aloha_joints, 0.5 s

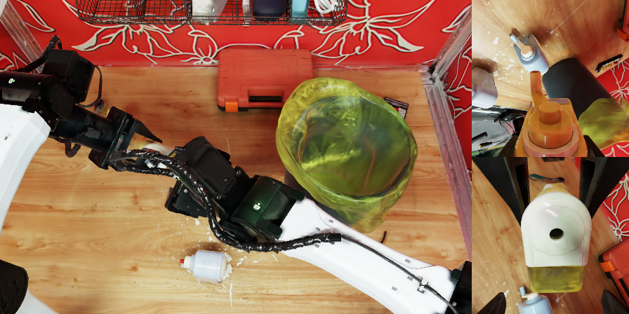R joints 58 98 86 -29 11 -23, 293 88 247, 57 53 -63, 82 -40 41, 76. L joints -8 101 100 -80 39 -66, 331 156 246, 5 -64 -76, 82 -41 41, 45. Camera 12 -24 838, 46 3 -89, 2 -100 -2
[-0.132, 1.757, 1.748, -1.398, 0.674, -1.157, 0.49, 1.013, 1.713, 1.506, -0.510, 0.201, -0.395, 0.82]

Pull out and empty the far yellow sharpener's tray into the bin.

[-0.132, 1.756, 1.748, -1.398, 0.674, -1.157, 0.00, 0.994, 1.754, 1.507, -0.440, 0.172, -0.422, 0.82]
